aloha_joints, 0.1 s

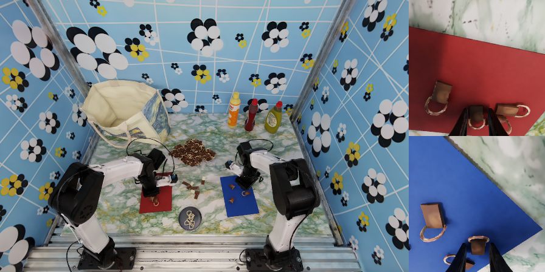R joints 13 104 60 -46 0 -34, 295 -237 17, -1 0 -100, 73 -69 0, 25. L joints -27 101 58 -47 0 46, 259 178 22, -1 1 -100, -95 -30 1, 24. Camera -120 -60 886, 63 1 -77, 1 -100 -1
[-0.469, 1.765, 1.008, -0.818, -0.006, 0.810, 0.26, 0.233, 1.815, 1.050, -0.804, -0.002, -0.588, 0.27]

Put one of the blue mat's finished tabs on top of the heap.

[-0.469, 1.773, 1.004, -0.800, -0.010, 0.810, 0.25, 0.233, 1.815, 1.050, -0.804, -0.002, -0.584, 0.26]
